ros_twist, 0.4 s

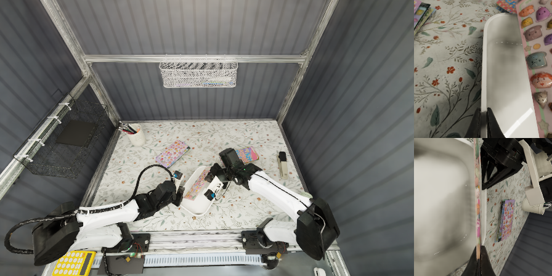R 228 -55 151, 21 69 -69, 39 59 70, 3. L 216 68 66, 61 -45 -65, -53 -84 10, 6. Camera -126 -47 876, 64 -1 -77, -2 -100 0

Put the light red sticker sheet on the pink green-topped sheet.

right_twist: {linear: {x: 0.001, y: 0.001, z: -0.005}, angular: {x: 0.00, y: 0.00, z: 0.01}}
right_gripper: {position: 0.000}
left_twist: {linear: {x: 0.000, y: 0.000, z: 0.000}, angular: {x: 0.00, y: 0.00, z: 0.00}}
left_gripper: {position: 0.000}
